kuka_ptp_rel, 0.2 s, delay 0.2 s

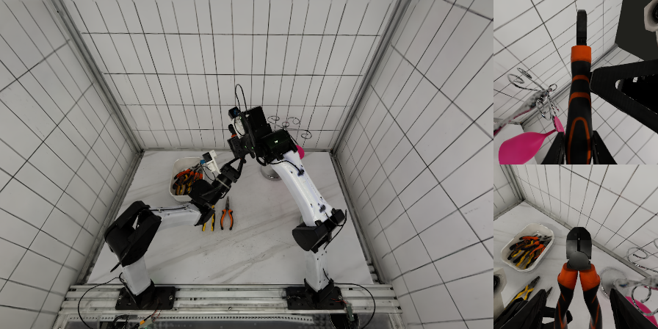R joints 34 115 142 -66 7 -4, 430 -34 386, 72 35 -60, 52 -84 13, 66. L joints -41 106 57 72 0 -56, 395 -36 330, 70 -60 39, -61 -20 77, 24. Camera -116 -55 899, 65 0 -76, 0 -100 0

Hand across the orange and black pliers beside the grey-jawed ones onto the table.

R: PTP_REL {A1 -0.08, A2 0.30, A3 -0.53, A4 1.05, A5 -0.15, A6 -0.09}
R: GRIP(65.3)
L: PTP_REL {A1 0.00, A2 0.02, A3 -0.02, A4 0.07, A5 0.00, A6 0.00}
L: GRIP(0.0)
